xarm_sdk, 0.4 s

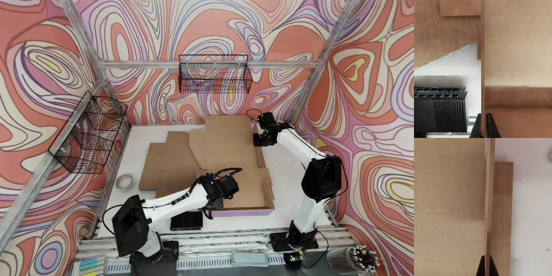R 454 -234 155, 44 -3 -90, -4 -100 2, 2. L 154 63 122, 22 2 -98, -4 -100 -2, 4. Camera -104 102 887, 64 -6 -77, -7 -100 1
right.set_servo_cartesian([453.7, -233.8, 154.7, 179.0, -26.3, -2.0])
right.set_gripper_position(17)
left.set_servo_cartesian([154.1, 62.6, 122.4, -178.6, -12.7, -2.4])
left.set_gripper_position(36)

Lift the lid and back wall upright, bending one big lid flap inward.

right.set_servo_cartesian([387.4, -239.7, 261.4, 179.6, -53.8, -5.7])
right.set_gripper_position(0)
left.set_servo_cartesian([151.5, 68.3, 130.8, -177.7, -12.2, -2.6])
left.set_gripper_position(0)
